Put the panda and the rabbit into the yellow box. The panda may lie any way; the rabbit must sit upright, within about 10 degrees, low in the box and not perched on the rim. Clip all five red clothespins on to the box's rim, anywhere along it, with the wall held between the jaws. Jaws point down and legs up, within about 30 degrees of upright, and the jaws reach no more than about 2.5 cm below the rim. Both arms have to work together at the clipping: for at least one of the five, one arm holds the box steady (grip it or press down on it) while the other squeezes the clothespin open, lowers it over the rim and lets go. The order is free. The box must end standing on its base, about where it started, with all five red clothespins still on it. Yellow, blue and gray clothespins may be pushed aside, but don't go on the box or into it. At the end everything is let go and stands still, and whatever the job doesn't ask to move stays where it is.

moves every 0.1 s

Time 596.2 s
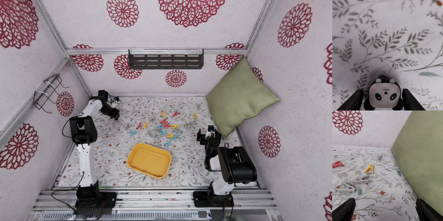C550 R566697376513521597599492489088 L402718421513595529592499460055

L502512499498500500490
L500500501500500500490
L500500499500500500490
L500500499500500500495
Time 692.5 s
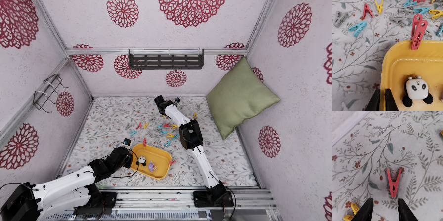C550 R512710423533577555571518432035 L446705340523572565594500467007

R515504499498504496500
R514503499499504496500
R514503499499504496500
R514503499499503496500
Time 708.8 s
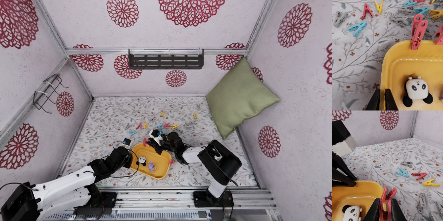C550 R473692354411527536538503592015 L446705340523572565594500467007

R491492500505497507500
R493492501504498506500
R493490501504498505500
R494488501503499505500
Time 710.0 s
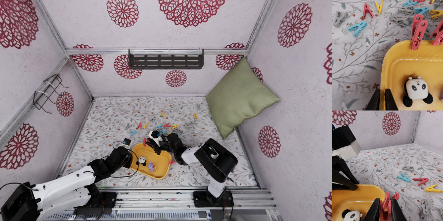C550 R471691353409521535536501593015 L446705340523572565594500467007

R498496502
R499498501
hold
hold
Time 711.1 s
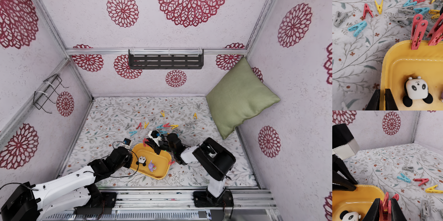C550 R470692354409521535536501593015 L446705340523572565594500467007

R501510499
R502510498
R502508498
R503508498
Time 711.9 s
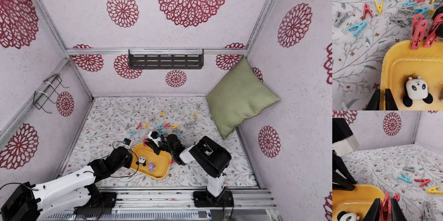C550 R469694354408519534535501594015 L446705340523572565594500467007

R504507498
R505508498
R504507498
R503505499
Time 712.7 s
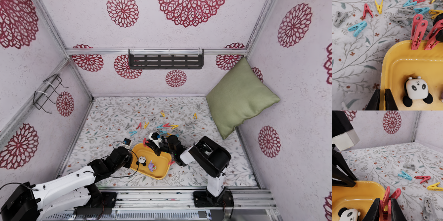C550 R470696353408520535536501593024 L446705340523572565594500467007

R500500500500500500540
R500500500500500500523
hold
hold
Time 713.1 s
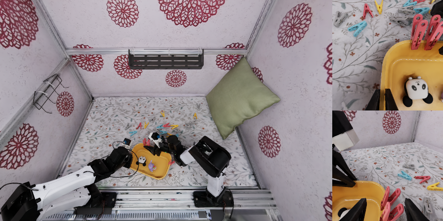C550 R470696353408520535536501593055 L446705340523572565594500467007

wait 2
R506486498
R512473496
R514470501495506501500
R514471508491511502500
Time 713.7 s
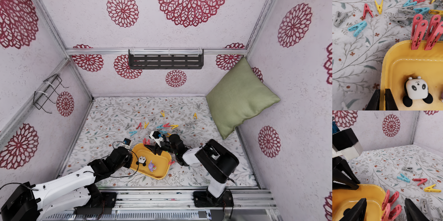C550 R472690352408519535536501593055 L446705340523572565594500467007

R513491515485516501500
R514506519480520499500
R514508522479523500500
R514502523480524502500
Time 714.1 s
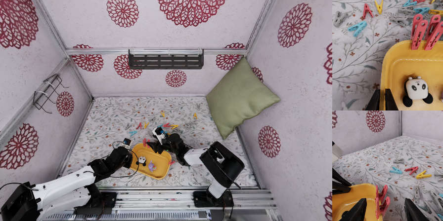C550 R477692357417528548553517583055 L446705340523572565594500467007

R513495524482524503500
R511492523483524504500
R511492523484524504500
R512494522483524504500
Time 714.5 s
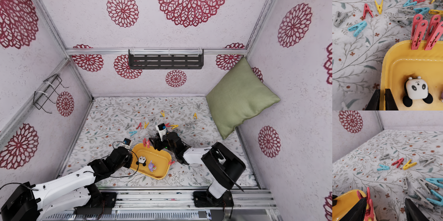C550 R480694362427535559568529567055 L446705340523572565594500467007

R513495521483524503495
R513495521483524503495
R513496520483524503500
R514497519482524503500
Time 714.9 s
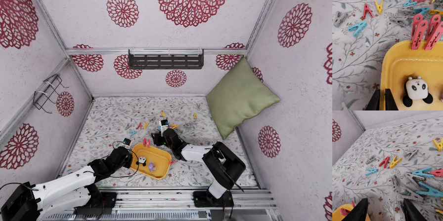C550 R484695369442545568581541542051 L446705340523572565594500467007

R514500518482524503500
R515504518481524502500
R517508518480524501495
R518512518480524500495
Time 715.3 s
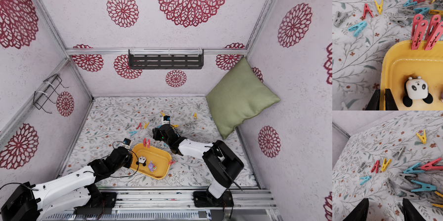C550 R485695374454555570585549517047 L446705340523572565594500467007

R520512517480525500500
R521511517480525500500
R522511516480525500500
R522510516480525499500
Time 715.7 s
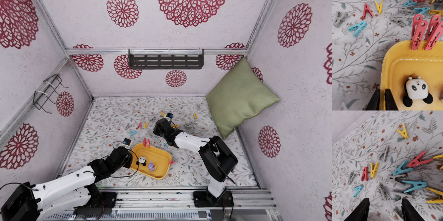C550 R488697380468567568585552489046 L446705340523572565594500467007

R522511515479525499495
R523511513479525499495
R524511511479525499500
R525512510479525498500
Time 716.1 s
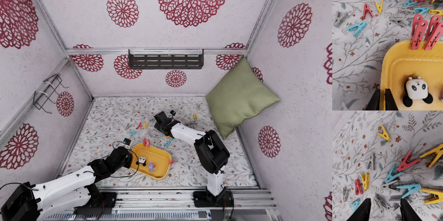C550 R492700386480578560578549462042 L446705340523572565594500467007

R524512509479525498500
R524512508479524498500
R525512506478524498500
R525511505478524498500
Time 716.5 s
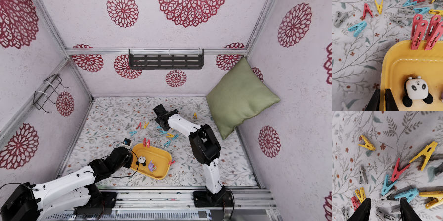C550 R495702393492587549566542438042 L446705340523572565594500467007

R524512503477524498500
R523512501476523498500
R523514498476522498500
R523513495477521498500
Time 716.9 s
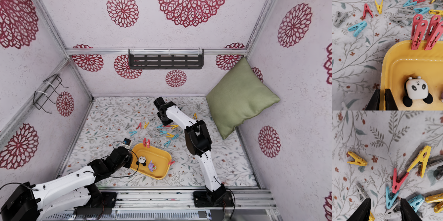C550 R498705399498593537552533421042 L446705340523572565594500467007

R521511490480517498500
R518510487483513497500
R516509485485510497500
R514508488487508497500
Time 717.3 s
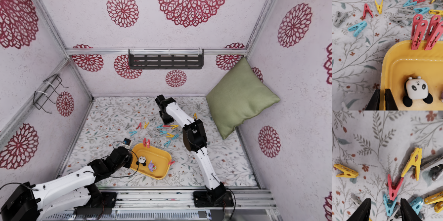C550 R501708401501597525540523411042 L446705340523572565594500467007

R514508490488507498500
R514508492489507498500
R514508491490507497500
R512505491491506497500
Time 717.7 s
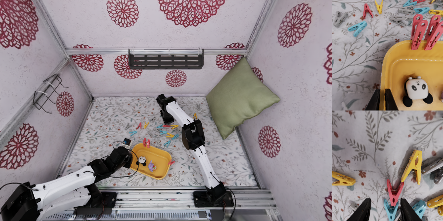C550 R502711402502598520533518407042 L446705340523572565594500467007

R511503489492504497500
R510501489493503497500
R510499489494502497500
R510499490494502497500
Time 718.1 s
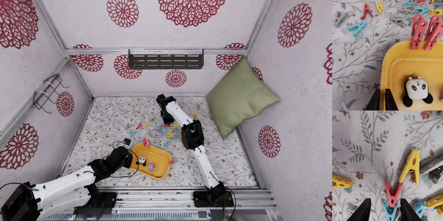C550 R502712402502598518532516407042 L446705340523572565594500467007

R510500491495502497500
R509500492495502497500
R507501492496501498500
R504501495
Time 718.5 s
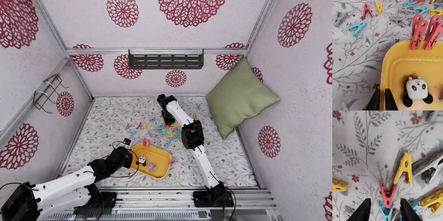C550 R504711400504599514531512406042 L446705340523572565594500467007

R502501496
R501500497
R501500498
hold
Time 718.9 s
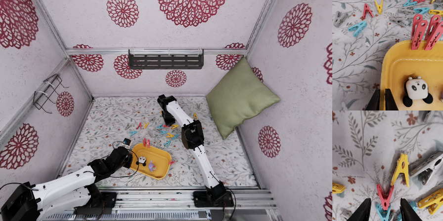C550 R505712399505599512531510405042 L446705340523572565594500467007

R499497500
R499497501
R499497501
R499497501
R499497501
R499496501
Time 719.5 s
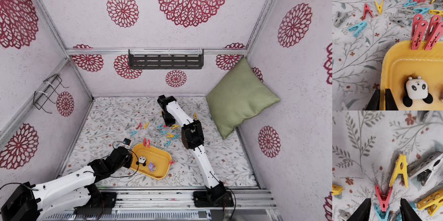C550 R505713399506599512531509405042 L446705340523572565594500467007

R499495502
R499496502
R499496502
R499496502
R499496501
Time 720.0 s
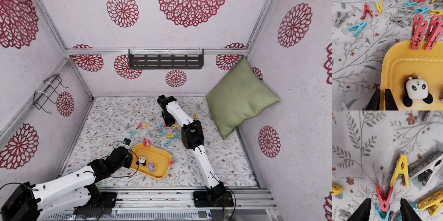C550 R505713399505599512531510405042 L446705340523572565594500467007

R499496501
R499496501
R499497500
R499497500
R500498500
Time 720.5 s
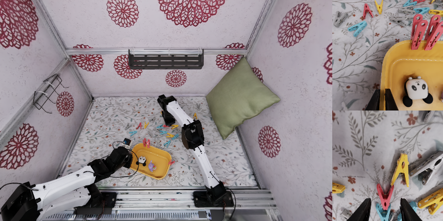C550 R504712399505599513531511405042 L446705340523572565594500467007

hold
hold
hold
hold
hold
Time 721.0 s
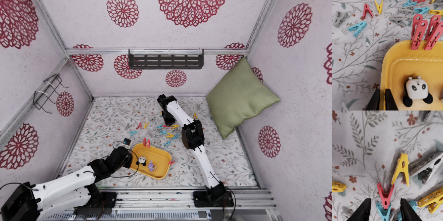C550 R504711399505599513531511405042 L446705340523572565594500467007

hold
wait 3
R493499499
R487499497
R482498496500499499500
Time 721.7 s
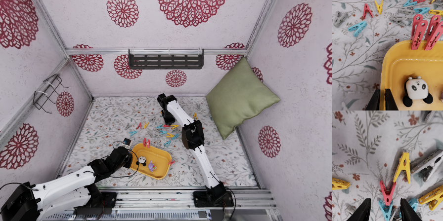C550 R503708400503599516530514406042 L446705340523572565594500467007

R479504493
R485518491496499497500
R495532490494500495500
R503538493493501495500
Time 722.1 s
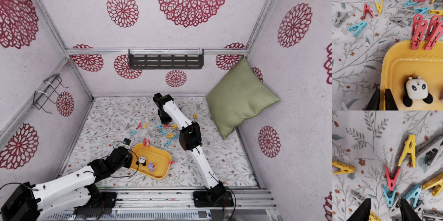C550 R497706399502598517532516407042 L446705340523572565594500467007

R503535497495501496500
R501526502
R501523502
R501521502
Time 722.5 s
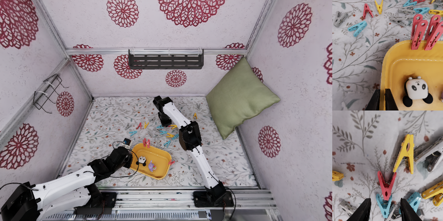C550 R498712398504599514533512406042 L446705340523572565594500467007

R500519503
R501520502
R502519502
R502519501
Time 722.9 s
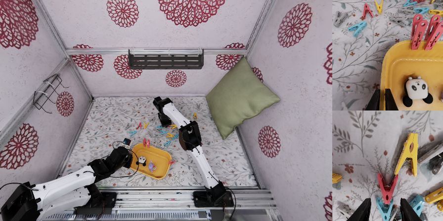C550 R498715398504599514533512406042 L446705340523572565594500467007

R502516501
R502514501
R502512501
R502512501
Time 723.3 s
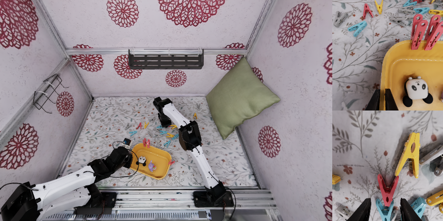C550 R498715398503599514533512406042 L446705340523572565594500467007

R502512501
R502511501
R502511501
R502510501
R502506501
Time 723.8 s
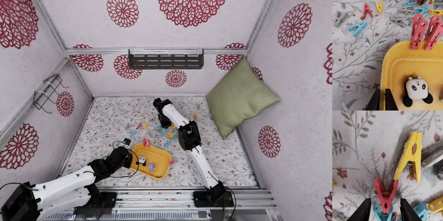C550 R498718398505599513532510406042 L446705340523572565594500467007

hold
R501497502
R500498501
hold
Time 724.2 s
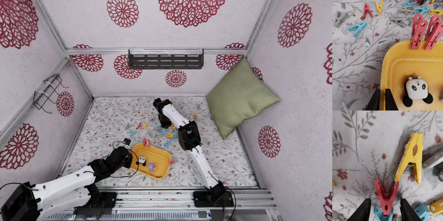C550 R498718399505599513532511406042 L446705340523572565594500467007

hold
hold
R500499499500500500472
R500499499500500500472
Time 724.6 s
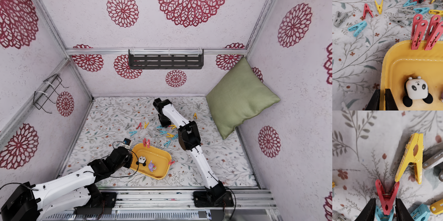C550 R498718399505599513532511406023 L446705340523572565594500467007

R500499499500500500486
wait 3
R501499499500500500506
hold
hold
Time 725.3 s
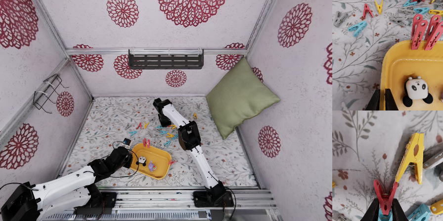C550 R498718399505599514532511406018 L446705340523572565594500467007

hold
hold
R501490499
R501481499
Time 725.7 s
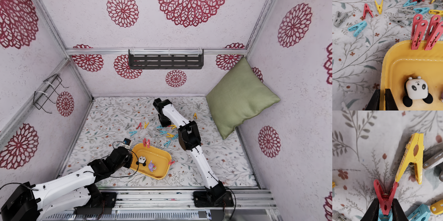C550 R498718399505599514532511406018 L446705340523572565594500467007

R506460489499498499500
R510444481500497500500
R517452468498493498500
R519455463499490499500
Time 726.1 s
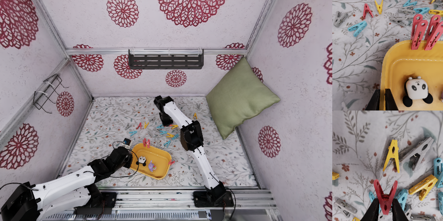C550 R502707392507599510534507406018 L446705340523572565594500467007

R517466463501486500500
R512479468502484501500
R509490470502482502500
R507493472503480502500
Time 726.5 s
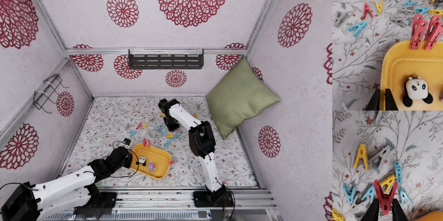C550 R511702377509599507545503411018 L446705340523572565594500467007

R506493472503477503500
R504490472503475503500
R502492472503472504500
R500495470502471503500
